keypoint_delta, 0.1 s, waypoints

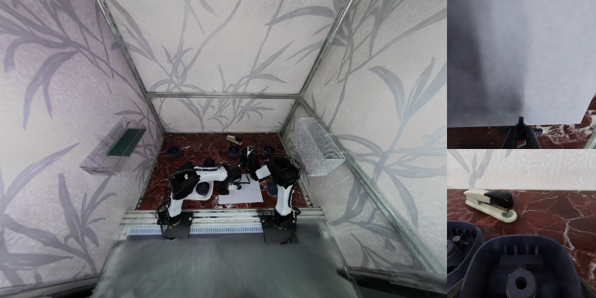R 206 793 596, -3 31 95, 100 -1 4, 84. L 4 832 306, -11 99 -4, 7 -4 -100, 10. Camera 867, 2 78 63, 100 -2 0

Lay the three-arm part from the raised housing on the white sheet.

R500500500507501500493501500 L501513503492500514493498504
